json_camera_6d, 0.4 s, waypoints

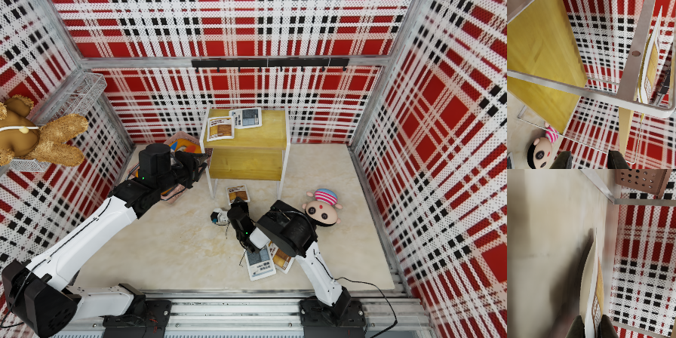R -64 134 992, -16 -54 83, -6 -83 -55, 7. L -159 -26 747, 51 -35 78, 19 -84 -50, 25. Camera 881, -1 -63 -77
{"right": {"position": [-0.064, 0.134, 0.992], "rotation": [-0.985, 0.140, -0.099, -0.063, -0.830, -0.554], "gripper": 0.007}, "left": {"position": [-0.159, -0.026, 0.747], "rotation": [-0.838, -0.405, 0.365, 0.188, -0.843, -0.504], "gripper": 0.025}}

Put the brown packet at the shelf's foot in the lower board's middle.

{"right": {"position": [-0.060, 0.128, 0.979], "rotation": [-0.985, 0.148, -0.092, -0.075, -0.836, -0.544], "gripper": 0.000}, "left": {"position": [-0.155, -0.037, 0.715], "rotation": [-0.810, -0.444, 0.382, 0.161, -0.796, -0.583], "gripper": 0.026}}
